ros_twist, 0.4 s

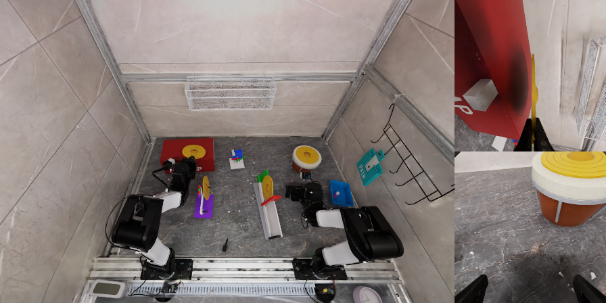R 354 -289 57, 86 0 -52, -3 -100 -6, 95. L 451 237 163, 97 -8 -24, 23 -13 96, 3. Camera -116 60 901, 64 0 -77, 0 -100 0

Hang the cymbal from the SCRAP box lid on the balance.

right_twist: {linear: {x: 0.000, y: 0.000, z: 0.000}, angular: {x: 0.00, y: 0.00, z: 0.00}}
right_gripper: {position: 0.095}
left_twist: {linear: {x: -0.015, y: -0.056, z: 0.087}, angular: {x: 0.61, y: 0.30, z: -0.18}}
left_gripper: {position: 0.000}
